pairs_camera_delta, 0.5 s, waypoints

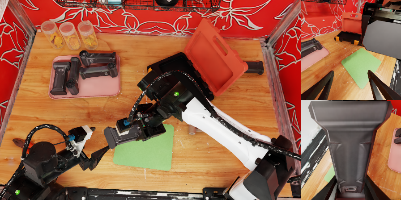R -46 100 697, -58 53 62, -42 -85 33, 50. L -164 126 702, 70 -40 59, 67 65 -35, 81. Camera 852, 2 -41 -91

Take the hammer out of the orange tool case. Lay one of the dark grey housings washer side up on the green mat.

R: position x=+18 y=+23 z=+98 rotation rx=+18.6 ry=+21.3 rz=-27.8 grip=-42 | L: position x=-35 y=+52 z=+52 rotation rx=-10.3 ry=-15.3 rz=+4.5 grip=+1
